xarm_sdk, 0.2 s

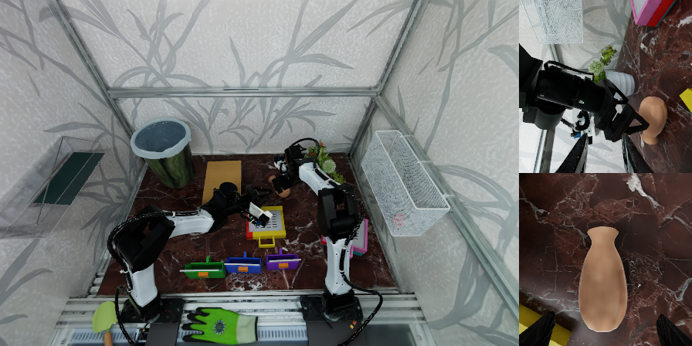R 485 -180 88, 36 19 -91, 50 -87 2, 91. L 362 -95 182, 45 -87 -19, -15 14 -98, 31. Camera -116 -58 893, 64 -1 -77, -1 -100 0
right.set_servo_cartesian([484.9, -180.0, 88.4, 178.9, -24.2, 30.5])
right.set_gripper_position(846)
left.set_servo_cartesian([361.7, -95.4, 182.0, -101.0, -3.9, -152.1])
left.set_gripper_position(289)

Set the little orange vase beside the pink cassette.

right.set_servo_cartesian([484.7, -176.2, 89.5, 179.9, -24.3, 31.4])
right.set_gripper_position(850)
left.set_servo_cartesian([361.7, -95.3, 181.8, -101.1, -3.9, -152.1])
left.set_gripper_position(292)
